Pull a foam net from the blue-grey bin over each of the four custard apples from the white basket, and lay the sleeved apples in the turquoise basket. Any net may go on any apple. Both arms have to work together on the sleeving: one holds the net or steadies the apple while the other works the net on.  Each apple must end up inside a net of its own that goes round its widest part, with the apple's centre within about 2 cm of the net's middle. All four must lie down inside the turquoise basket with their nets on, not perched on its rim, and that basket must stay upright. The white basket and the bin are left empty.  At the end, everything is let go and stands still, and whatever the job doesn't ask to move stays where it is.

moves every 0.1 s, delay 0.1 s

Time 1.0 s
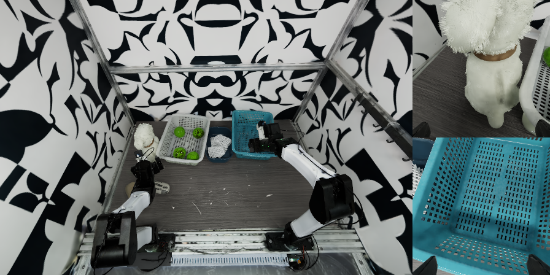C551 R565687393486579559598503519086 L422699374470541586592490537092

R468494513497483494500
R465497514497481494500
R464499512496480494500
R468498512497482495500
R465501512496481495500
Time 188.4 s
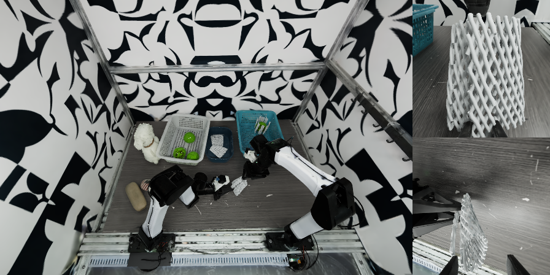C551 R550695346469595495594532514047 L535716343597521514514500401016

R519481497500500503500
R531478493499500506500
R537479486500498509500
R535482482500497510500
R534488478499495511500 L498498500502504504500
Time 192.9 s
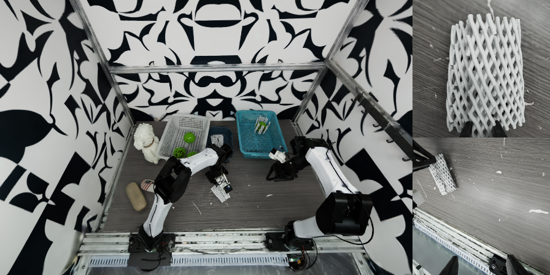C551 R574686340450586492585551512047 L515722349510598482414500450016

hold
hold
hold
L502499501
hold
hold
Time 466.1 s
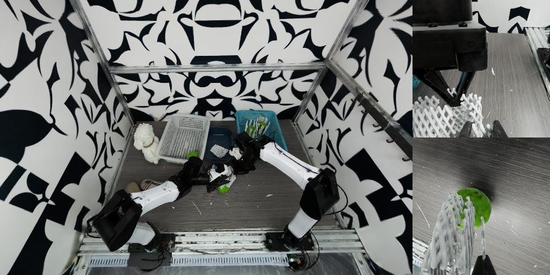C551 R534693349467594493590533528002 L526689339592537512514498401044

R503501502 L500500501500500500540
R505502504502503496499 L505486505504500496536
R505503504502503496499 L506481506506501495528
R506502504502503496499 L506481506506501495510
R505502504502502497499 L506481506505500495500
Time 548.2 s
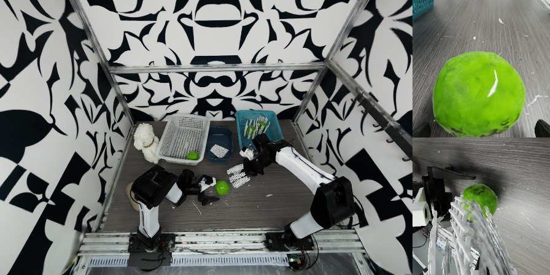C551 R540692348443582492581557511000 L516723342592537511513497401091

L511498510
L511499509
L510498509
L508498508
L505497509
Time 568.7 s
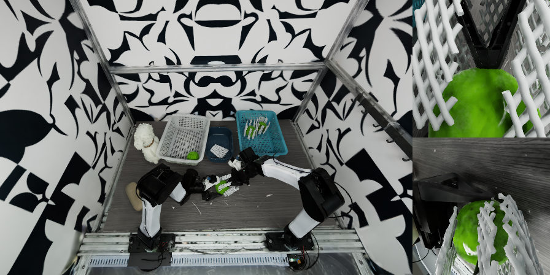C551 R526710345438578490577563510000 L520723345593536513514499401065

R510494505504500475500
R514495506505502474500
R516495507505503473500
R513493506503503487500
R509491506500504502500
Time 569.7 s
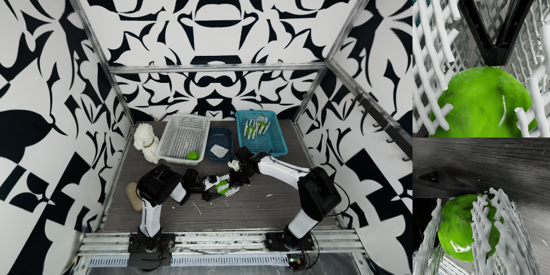C551 R529712344445583487583556509000 L520723345593536513514499401065

R492473507502500525500
R493473508505499512500
R495473509507499500500
R497474511508499493500
R499474512509500490500
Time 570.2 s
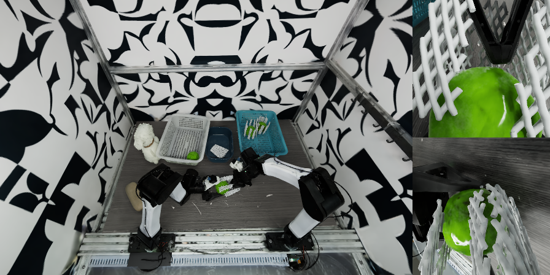C551 R529710343441579486579561508000 L520723345593536513514499401065

R501479512508501493500
R502482511506502496500
R501483511505502499500
R499481512506502501500
R497481512506502502500
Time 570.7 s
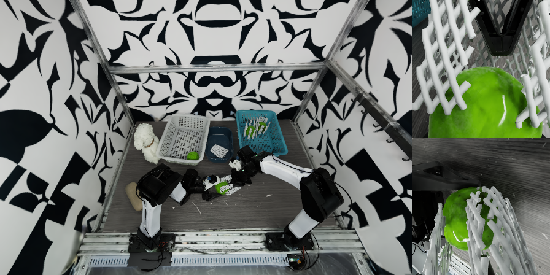C551 R530710343447584486583555509000 L520723345593536513514499401065

R497481512506502503500
R496482511505501503500
R497485509504501503500
R498490506503501502500
R500496502
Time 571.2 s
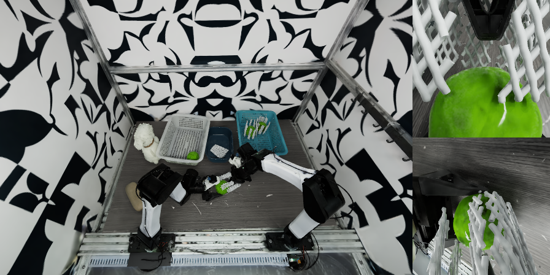C551 R529705346446584491583555512000 L520723345593536513514499401065

hold
hold
hold
hold
R500501500504494502514
R500501500508487502509
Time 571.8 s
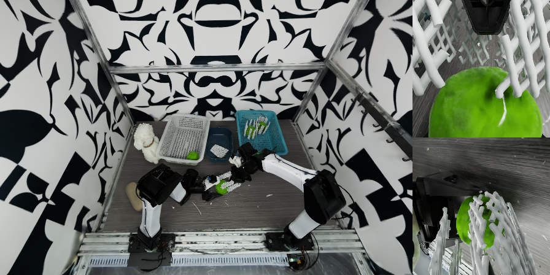C551 R529705346446583491582555514006 L520723345593536513514499401065

R499502500511483502506
R499503500512481503500
R498505500505492502500
R498506499497503501500
R498507498490512500500
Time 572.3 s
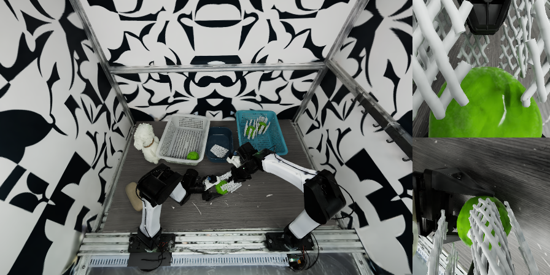C551 R528705347445583492579555526009 L520723345593536513514499401065

R498509496486518499500
R498511495484521498500
R498512494482522498500
R498513494481523498500
R498513493481523498500
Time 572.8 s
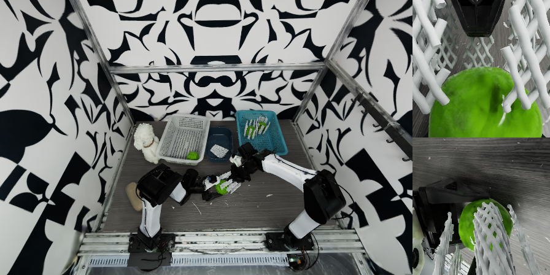C551 R528705347444583494583556499009 L520723345593536513514499401065

R497514492481523497500
R497515491480523497500
R496514492489511498500
R497515492497499499500
R497515494504489499500
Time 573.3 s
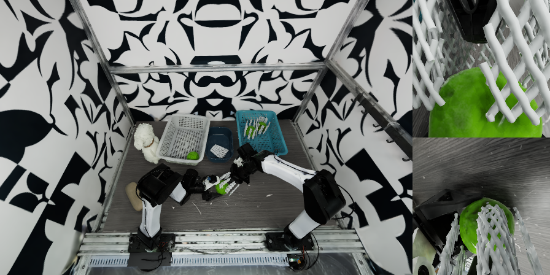C551 R528706347444582494580553473009 L520723345593536513514499401065

R497515494507484500500
R496515494509481500500
R496516494510479500500
R496517494511478500500
R496518494511477499500
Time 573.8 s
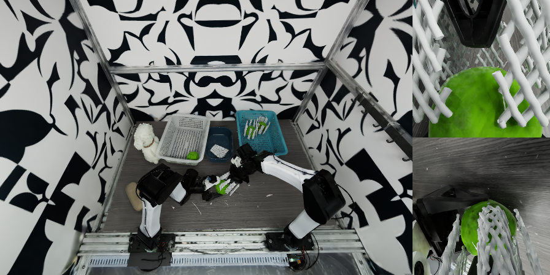C551 R527706347443582494582557495009 L520723345593536513514499401065

R497517494508483499500
R498516493504488499500
R499515494501492498500
R499515493500494498500
R499515493499496498500
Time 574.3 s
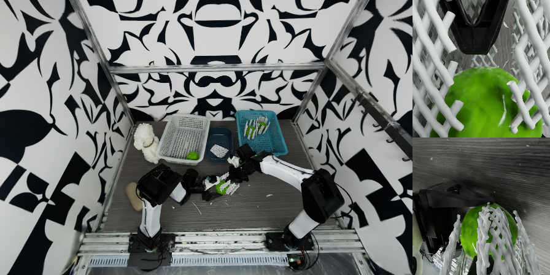C551 R526707347443582494581557509009 L520723345593536513514499401065

R499515493498496498500
R500513494498497498500
R501509496
R501504497
hold
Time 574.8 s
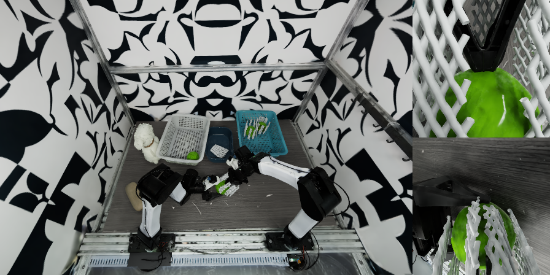C551 R526710346445583492582556511009 L520723345593536513514499401065

hold
hold
L500500500500500500515
L500500500500500500515
L500500500500500500510
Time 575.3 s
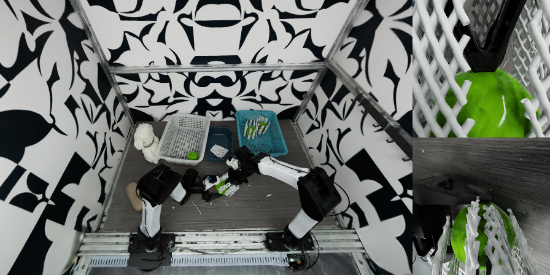C551 R525710346444582492582557512008 L520723345593536513514499401079

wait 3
L493498498
L485495497
L479492495
L477489496
L482490495
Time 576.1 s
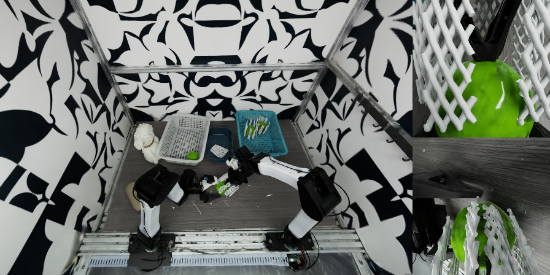C551 R525710346444582492582557512008 L515721345592535515516500401079

L485494492
L486497491498503501500
L487497492498502501500
L488496493
L489497492
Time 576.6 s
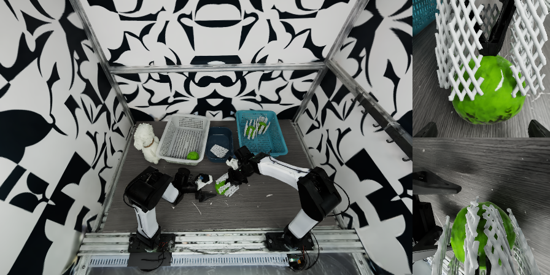C551 R525710346444582492582557512008 L511719345592535515516500401079

L489498492
L489498492499503500500
L492498493499503500500
R498497503 L495499494
R497496504 L497499494
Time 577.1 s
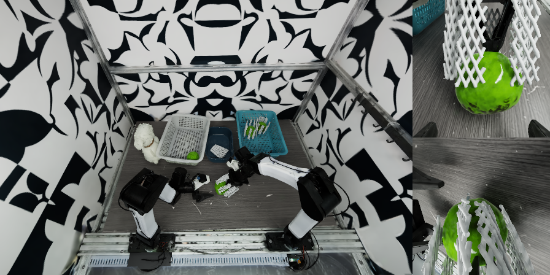C551 R527711344446584490583555511008 L508718344592536515516500401079

R496496504 L497499494
R496496504 L497499495
R496496504 L497499495
R496496504 L498499496
R496496504 L499500497
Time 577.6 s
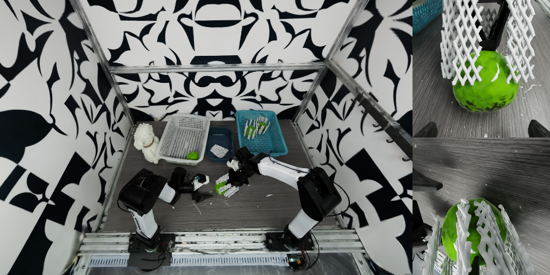C551 R527711345446584490583555511008 L507718343593536513514500401079

R496496504
R497496504
R497496503
R498497502
R498498501
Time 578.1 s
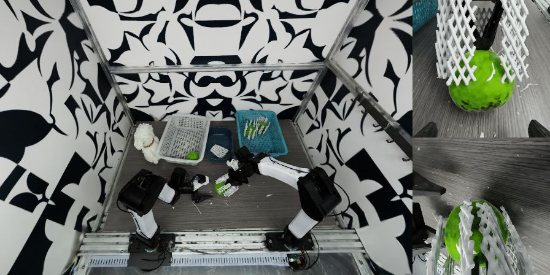C551 R526711345445583491582555511008 L507718342593536512513499401079

hold
L504486505499499502460
L509472510499499505460
L514461515499499507475
L515460519499499510495
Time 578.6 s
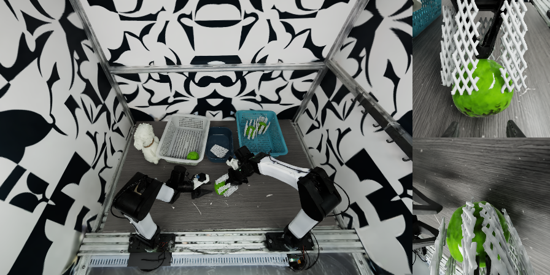C551 R526710346445583492582556511008 L509709346593535513514502401038

L514482511495499511500
L512501504493498511500
L512514501493498509500
L513515502495498506500
L514511506498497504500
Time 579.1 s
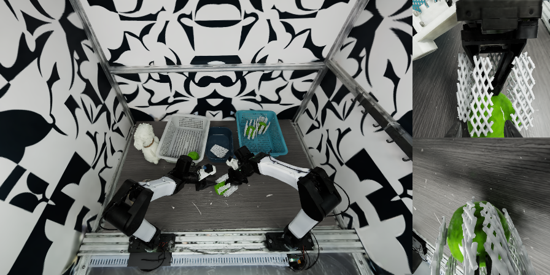C551 R526710346445583491582556511008 L514705347589544510512499401036

L513508508499497503500
L514504510501497501500
L514502511501497500500
L515502512502497500500
L514500511
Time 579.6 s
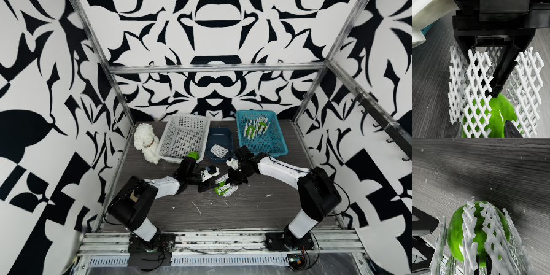C551 R526710346445583491582556511008 L516708347588546510513497401036

L511499511502498500500
L509498510
L507498509
L507498509
L507498508
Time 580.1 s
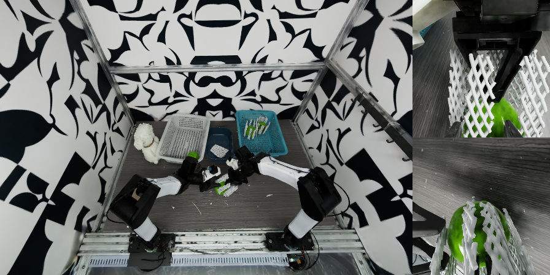C551 R526710346445583491582556511008 L518708348588545510513498401036

L506499507
L504500504
L502500502
hold
hold
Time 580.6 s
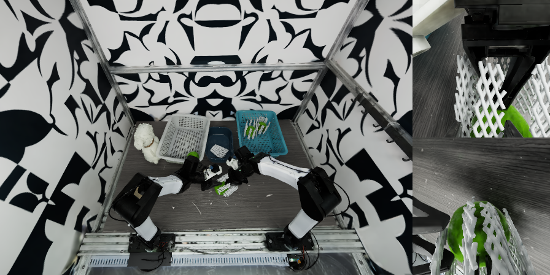C551 R526710346445583491582556511008 L519707349588546512515499401036

hold
hold
L501500498500500500494
L502501496500500500494
L502501496500500500489
L500501497500500500489
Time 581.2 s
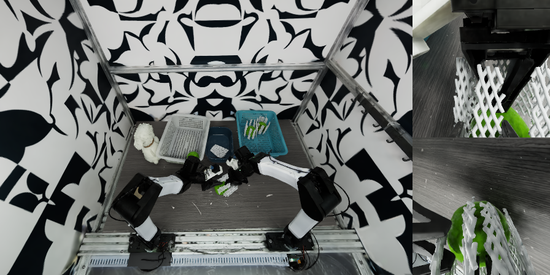C551 R526710346445583491582556511008 L520707349588545512514499401027

L498502498500500500489
L498502499500500500489
L498502498500500500489
L498502498500500500490
L498502498500500500494
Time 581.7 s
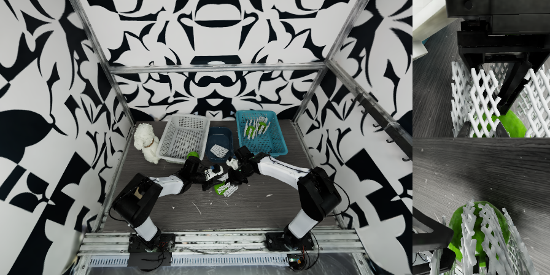C551 R526710346445583491582556511008 L520707349588545512514499401019

L498502498500500500494
L498502499499500500494
L498502499499500501504
L498502498
L499502498
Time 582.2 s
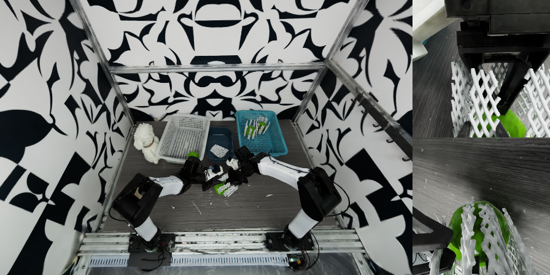C551 R526710346445583491582556511008 L520707349589545513514500401019

L498502498
L498502498
L499502498
R501500500500500500491 L499503498
R502499500500500500491 L498503498
R503496500 L498504498
R505494501 L498504497
R507491501 L498505497
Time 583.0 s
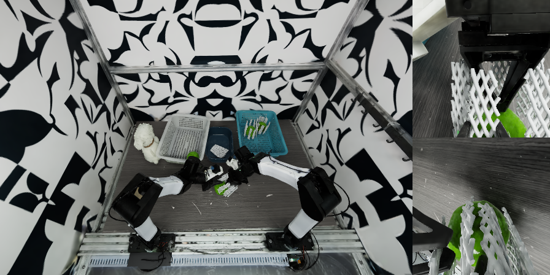C551 R526710345445583491582556511000 L520707349589545512514500401019

R508489502 L497506497
R507489502 L497506497
R508487503 L497506497
R508485503 L497506497
R509484503 L497507498
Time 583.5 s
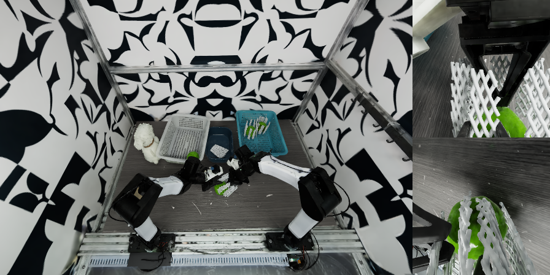C551 R527709345446583489583555510000 L520707349589545513514500401019

R507485503 L497506498
R506488503 L497506498
R504490503 L498506498
R504491503 L498506498
R503491504503500501500 L498506498
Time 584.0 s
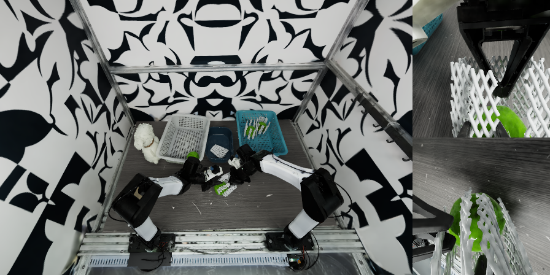C551 R528707345446583489583555510000 L520707348589544512513500401019

R503491504503500501500 L499506498
R503492504503500501500 L499506499
R502495503 L499505499
L499505499
L499505499
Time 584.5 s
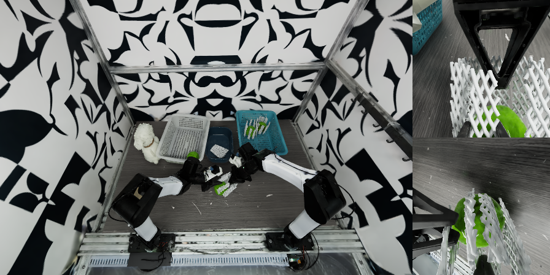C551 R529705346445583491582556512000 L520707348589544512513500401019

L499505499
L499505499
L500504499
L500504500
L500504500
L500504499
L499503500
L499503500
L500503500
L500503500
L500503500
L499503500
R508489501 L499503500
R517478502 L499503500
R520477502 L499503500
R518482498 L499503500
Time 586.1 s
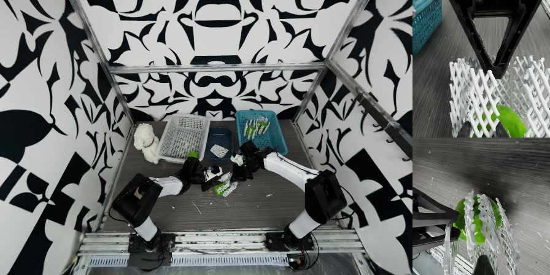C551 R533700349445583494582556511000 L520707348589544512513500401019

R513490493 L499503500
R510495492497498500500 L499503499
R509494494498498501500 L499503499
R508493495 L499503500
R507492496 L499503499
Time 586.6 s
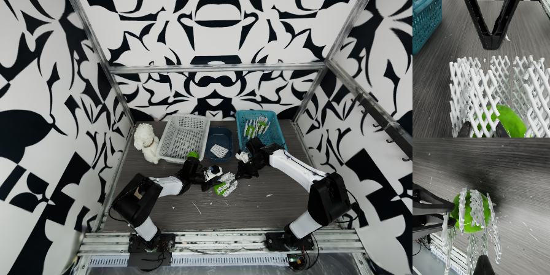C551 R538698348446584492583555510000 L520707348589544512513500401019

R504492495 L499503499
R501493496 L499503499
R500495495 L499503499
R499496496 L499503500
R499496496 L499503500
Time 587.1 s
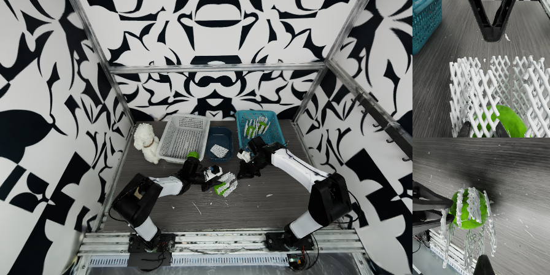C551 R538697348446584492583555511000 L520707348589544512513500401019

R499496496 L499503500
R500496496 L500503500
R500498498 L500503499
L499503500
L499503500
